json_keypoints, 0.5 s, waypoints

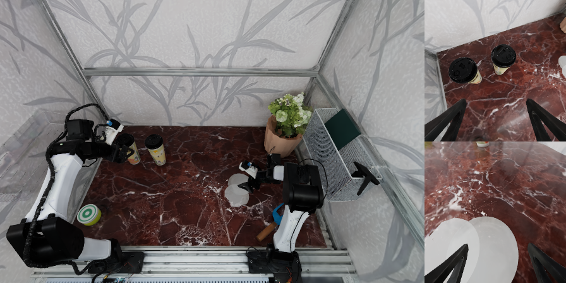R 367 -223 24, 31 72 -63, 92 -38 2, 94. L 367 307 267, 62 -30 -73, -42 -91 1, 94. Camera -121 -62 894, 64 0 -77, 0 -100 0
{"right": {"points": [329.5, -309.3, 99.0, 313.9, -201.5, 22.9, 419.2, -245.2, 24.9]}, "left": {"points": [292.7, 342.5, 354.7, 342.9, 255.2, 268.2, 390.9, 358.1, 266.8]}}

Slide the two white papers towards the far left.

{"right": {"points": [328.0, -306.9, 80.6, 310.3, -198.3, 6.0, 415.7, -242.3, 4.3]}, "left": {"points": [292.9, 342.6, 354.8, 343.1, 255.1, 268.4, 391.2, 358.2, 266.9]}}
